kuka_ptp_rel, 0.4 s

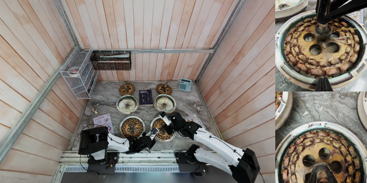R joints 40 55 35 -35 0 0, 194 -141 105, 42 37 -83, 65 -76 -1, 15. L joints -80 91 30 28 -25 -16, 133 -61 66, 54 -67 -51, -78 -63 1, 0. Camera -138 49 907, 64 1 -77, 0 -100 -2

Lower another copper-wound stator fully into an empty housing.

R: PTP_REL {A1 -0.39, A2 -0.27, A3 -0.33, A4 -1.84, A5 -0.45, A6 -0.62}
R: GRIP(49.7)
